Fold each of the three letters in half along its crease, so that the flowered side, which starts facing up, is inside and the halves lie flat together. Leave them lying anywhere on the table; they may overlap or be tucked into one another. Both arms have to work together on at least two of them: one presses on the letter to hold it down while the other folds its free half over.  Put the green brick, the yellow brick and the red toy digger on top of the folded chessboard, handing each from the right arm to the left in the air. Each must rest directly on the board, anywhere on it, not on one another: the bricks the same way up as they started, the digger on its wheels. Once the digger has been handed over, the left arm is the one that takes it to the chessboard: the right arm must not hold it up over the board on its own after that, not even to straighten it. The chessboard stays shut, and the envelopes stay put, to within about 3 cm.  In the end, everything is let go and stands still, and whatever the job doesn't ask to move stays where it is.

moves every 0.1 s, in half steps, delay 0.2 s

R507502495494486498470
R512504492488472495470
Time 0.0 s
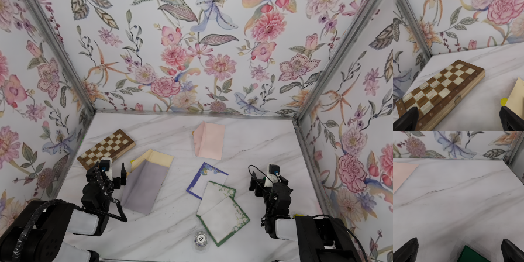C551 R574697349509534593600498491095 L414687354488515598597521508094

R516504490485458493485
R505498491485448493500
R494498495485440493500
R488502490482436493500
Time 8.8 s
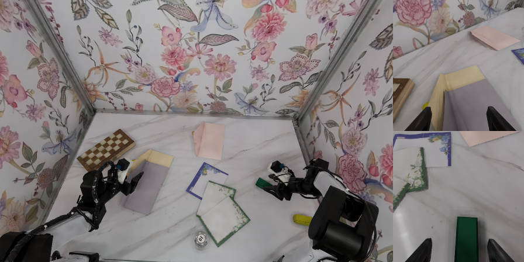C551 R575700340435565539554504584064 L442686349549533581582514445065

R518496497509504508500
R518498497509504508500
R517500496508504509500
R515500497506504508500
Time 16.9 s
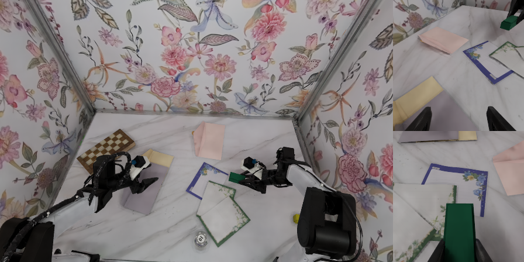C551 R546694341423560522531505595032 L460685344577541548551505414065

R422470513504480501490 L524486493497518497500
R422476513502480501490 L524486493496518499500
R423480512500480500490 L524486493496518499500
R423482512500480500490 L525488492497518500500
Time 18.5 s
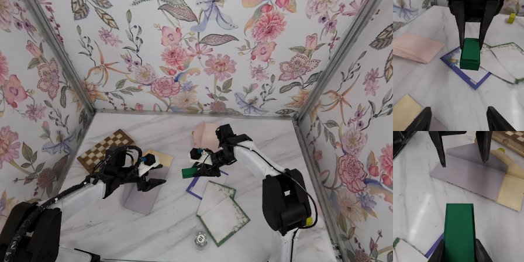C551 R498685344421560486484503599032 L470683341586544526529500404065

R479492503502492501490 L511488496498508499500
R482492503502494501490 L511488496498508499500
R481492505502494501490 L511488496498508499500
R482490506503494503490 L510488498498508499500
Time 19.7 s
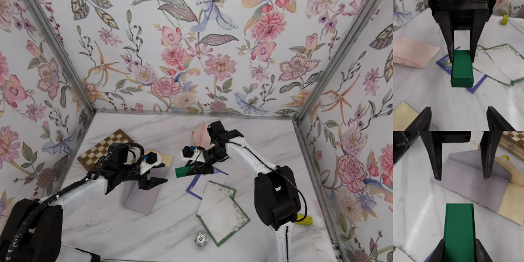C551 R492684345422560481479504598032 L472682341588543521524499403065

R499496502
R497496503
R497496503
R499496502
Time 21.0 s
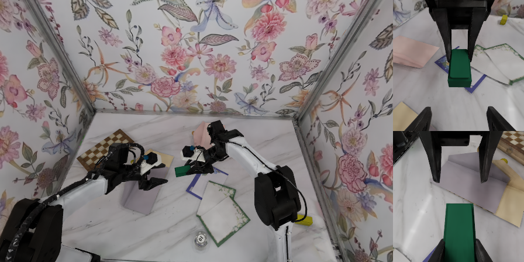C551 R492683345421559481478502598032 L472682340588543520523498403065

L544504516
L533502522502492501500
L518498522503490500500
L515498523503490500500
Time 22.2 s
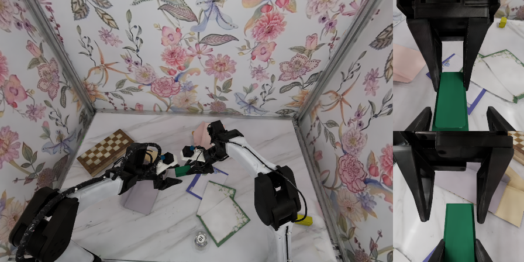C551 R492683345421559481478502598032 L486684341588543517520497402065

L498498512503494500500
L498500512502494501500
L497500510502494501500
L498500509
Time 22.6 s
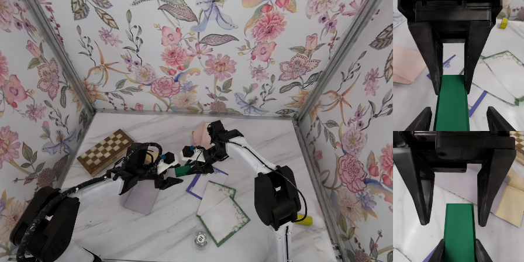C551 R492683345421559481478502598032 L487684342588543518521498402065

L498500506
hold
hold
hold
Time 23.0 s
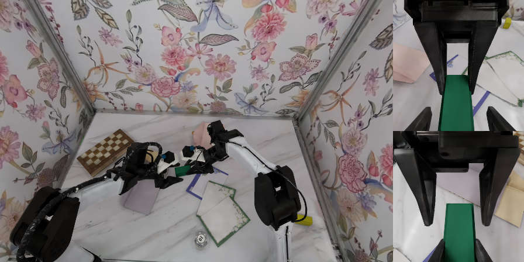C551 R492683345421559481478502598032 L486684343588543520523499403065

hold
hold
L500502497500500500460
L500502497500500500460
L500502497500500500477
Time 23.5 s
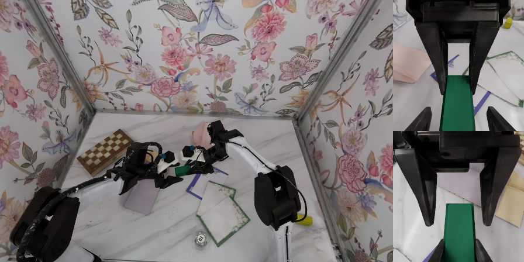C551 R492683345421559481478502598032 L486684343588543521524499403065

L500502497497502500491
L500502497497502500491
L500502497497502500491
L501502496
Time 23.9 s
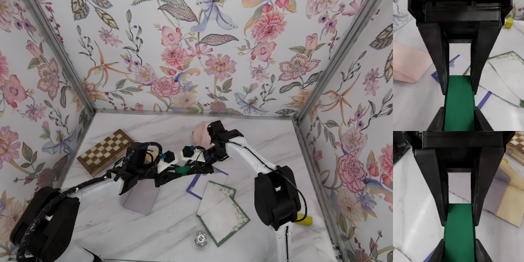C551 R492683345421559481478502598032 L486684343588543521524499403032

L501502496
L501502496
L501502496
L501502496
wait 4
R499500502501500498534
R499500502501500498534
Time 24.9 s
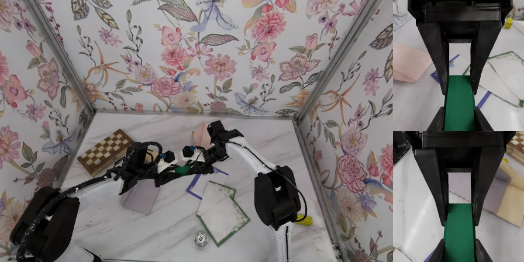C551 R492683345421559481478503598032 L486684343588543521524499403032

R500500503501500498521
L501494506506498499490
L501492508507498498490
L501492508507498498490
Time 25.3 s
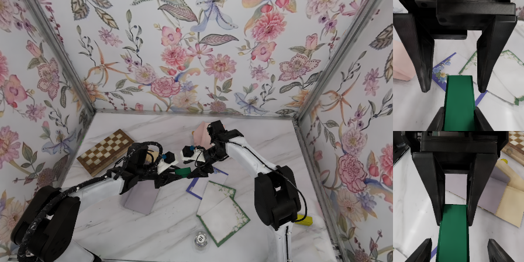C551 R492683345421559481478502598064 L486685342588544518523495403032

L501492508507498498490
R501504498 L501494506506498499490
R526488500 L470498501
R550474505 L441500496502494501490
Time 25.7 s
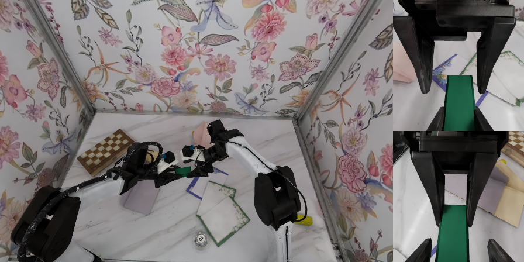C551 R492683345421559482478501598064 L487684342588543519523497403032

R571474499498502493500 L422502506502488501490
R586482490499504489500 L419498516500482500490
R588496472497504482500 L427496528500478500490
R585496456499502479500 L434502533500476500490
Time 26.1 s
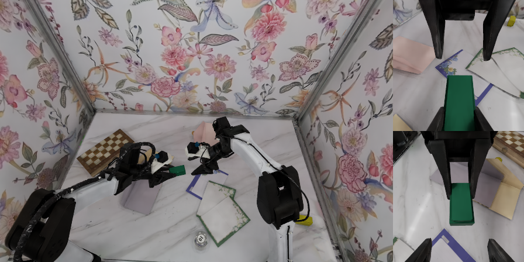C551 R498680347422560483480502598064 L479684345587543525528498404032

R585498451500504474500 L434502536500472500490
R588504450500504474500 L433500543500470500490
R589510454499506473500 L429498548500468500490
R591514456499506473500 L430498551500466500490
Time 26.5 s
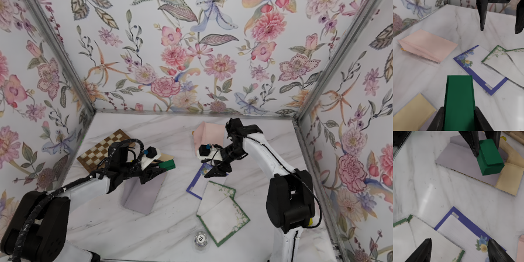C551 R511680344428568485483504599064 L469685350583543535539498408032

R591514456499506473500 L428502552500464500490
R589514454500506472500 L430504554500464500490
R589512454500506472500 L427508554497464500490
R588512453500506472500 L427514554496464502490
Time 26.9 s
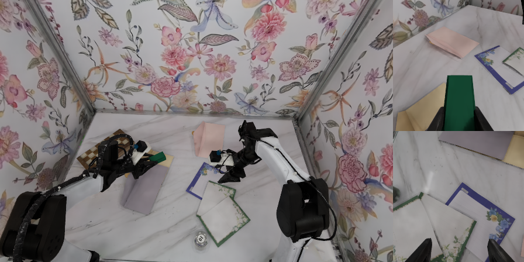C551 R524682339437577489489506599064 L458684358577542548553499415032

R588512453497506472500 L426514555496464502490
R588514453497506472500 L426508558499464502490
R589516452496504473500 L425500563500464500490
R589516449496504473500 L424494567503462500490
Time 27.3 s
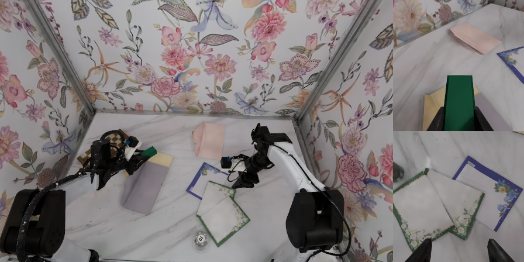C551 R535683335446584492494505600064 L450686364569544558565498424032

R589516449496504473500 L424492567503462500490
R586514449497504472500 L422494566503462500490
R586514449496504471500 L421496564502462501490
R586514449496504471500 L421496564502462501490
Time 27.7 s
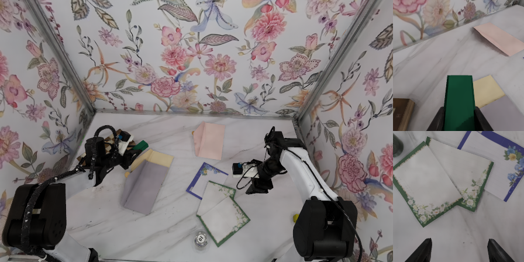C551 R550685330458590495500506600064 L438687373557544569578498437032

R586516449494504472500 L421496564502462501490
R587516448494504472500 L419496563503460500490
R586516446494504472500 L417498563503460500490
R584516448494504472500 L415498562503460500490
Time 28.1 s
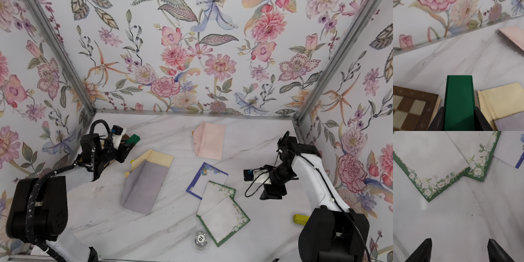C551 R564686325470595497505505600064 L428688382545545577587498450032

R585516451496504473500 L416496561502460501490
R585516453496504473500 L418496559502462501490
R585516456497504472500 L428504550502466501490
R585516456497502472500 L437514542502470501490
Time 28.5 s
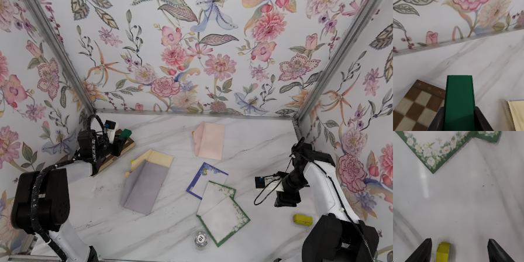C551 R577688319482598497511505599064 L418689390531545584594498466032

R585514456497502472500 L454530527502478501490
R585514456497502472500 L466536519503484500490
R562512466498500477500 L473524514504488501490
R553514471498498480500 L477522509504490501490
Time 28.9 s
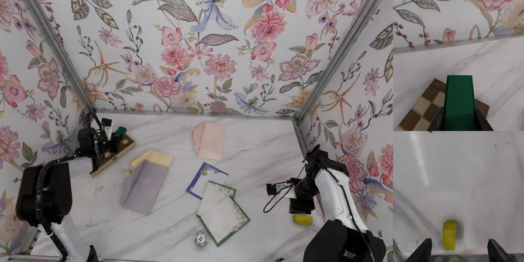C551 R590690314494600497517504599064 L412692395522546586597499476032

R546514473497498482500 L479522506504492501490
R546516473497500485500 L480530502503492500490
R536512475497500487500 L481532498500492500490
R521518481498498490500 L481530498497492500490
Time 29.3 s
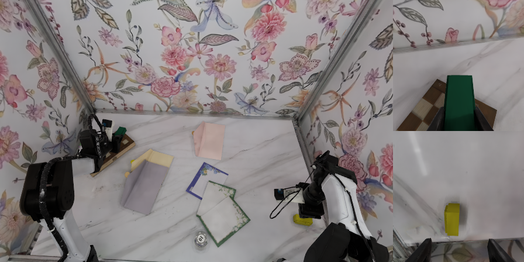C551 R598691310504600497519502598064 L411695397521544588597499477032

R511522483498498493500 L483524499500494500490
R507524485 L483522499500494500490
R506524487 L483522499500494500490
R507522488 L483524496497494500490
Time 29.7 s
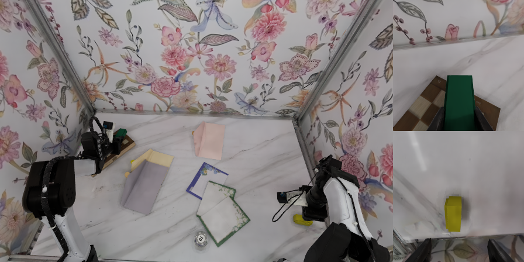C551 R602693309507600497519501598064 L411698397521544588597499477032

R506524487 L484524494497494500490
R504524485 L484526494497494500490
R503520487 L484524494497494500490
R501516486 L484520494497494500490
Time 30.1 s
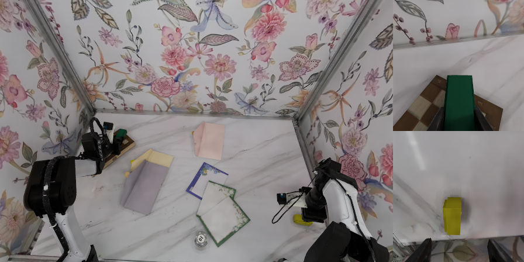C551 R602696309508600498519500598064 L411699397520543588597499478032

R501512486 L485516496497494500490
R500512484 L485516496497494500490
R498512483 L484516494497494500490
R498512483493500499500 L485514496497494500490
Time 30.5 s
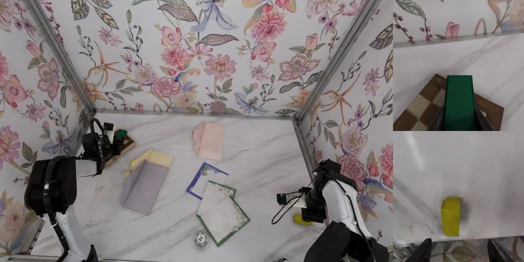C551 R603696309509600499519499598064 L411700397520543588597499478032

R499510486 L490510497
R501504493 L496504499
R501502496
hold
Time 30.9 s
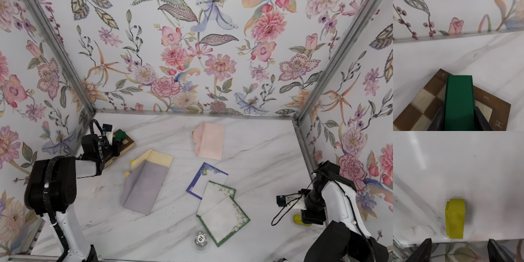C551 R603698308509600497519502598064 L409702396518544588598499480032

hold
hold
hold
R495528496500502500516 L503500500500500500533
R494554492500506500516 L503500500500500500533
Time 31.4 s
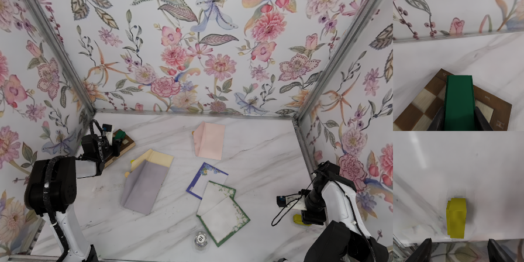C551 R603698307509599496519502598064 L409702396518544588598499481032

R494566495500506500508 L500500500500500500522
R502560507504506498500
R509544518508504496500 L503476500
R509532520508504496500 L503458500
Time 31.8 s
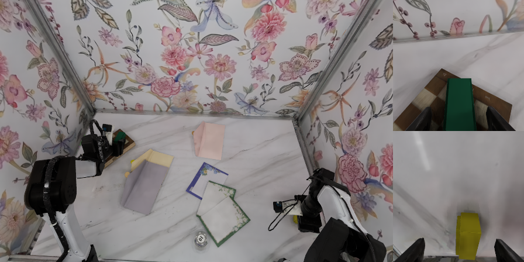C551 R601704304508599493519505598080 L408702396517544588598499481064

R509520518508504496500 L503446500
R506512515505504497500 L500430503
R504506511 L501420508507502501500
R504504508 L500424510507502501500
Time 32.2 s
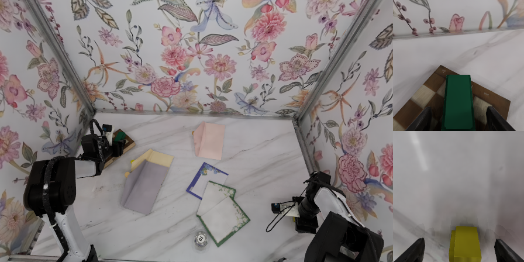C551 R602711305509599495520503598080 L409702395518547587598498481064

R501504506 L501432508
R501502506 L501438506
L502438507
L501436508507502501500
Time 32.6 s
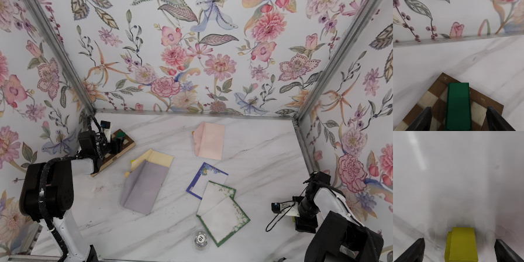C551 R602711306510599496520502598080 L409696395518546587598499481064

L501434508507502501500
L501436508507502501500
L501442508507502501500
L501446508507502501500
